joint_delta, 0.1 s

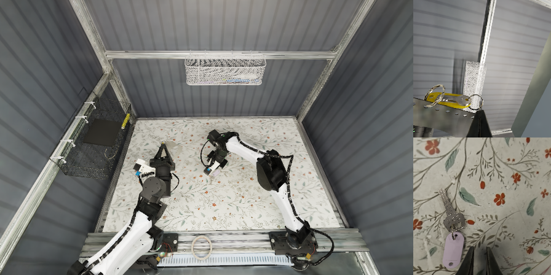R joints 38 138 118 -64 -21 -107, 346 43 30, -17 34 -93, 58 79 18, 14. L joints -29 42 22 35 -33 -92, 295 246 320, 97 8 21, -22 16 96, 2. Camera -104 78 900, 61 -1 -79, -2 -100 0

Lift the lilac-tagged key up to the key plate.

R496545571365468458501 L500500500500500500498
